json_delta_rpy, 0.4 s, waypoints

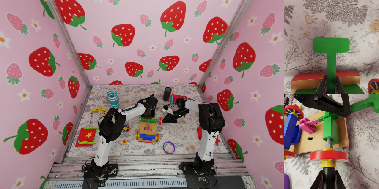R 314 -130 51, -17 80 -58, 89 -13 -43, 19. L 361 -11 53, 31 -18 -93, -12 -98 15, 12. Camera -132 66 863, 67 -2 -74, -2 -100 1

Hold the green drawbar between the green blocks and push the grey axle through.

{"right": {"position": {"x": 2.0, "y": 17.2, "z": 3.8}, "rotation": {"roll": 1.5, "pitch": 0.2, "yaw": 0.6}, "grip": 0.00}, "left": {"position": {"x": -0.7, "y": -7.6, "z": 3.6}, "rotation": {"roll": -1.7, "pitch": -0.1, "yaw": -0.4}, "grip": 0.00}}
